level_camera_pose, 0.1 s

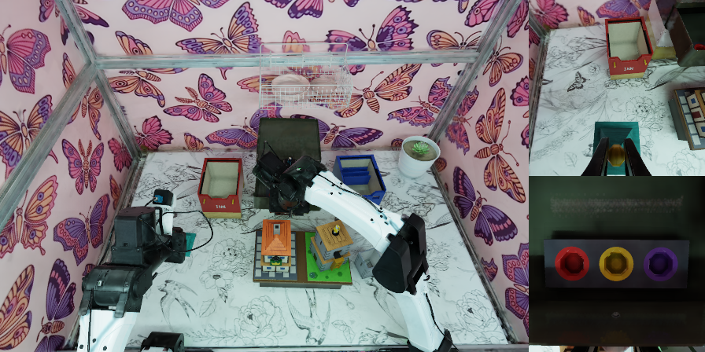R 57 725 482, 2 93 36, 100 0 -4, 29. L -214 632 354, 9 66 74, 99 1 -12, 13. Camera 906, -1 77 64, 100 1 0
R514681370502593536600500496029 L447658339509566574599501488013

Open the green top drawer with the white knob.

R514680371501593537600500495025 L447658339509566574599501488007
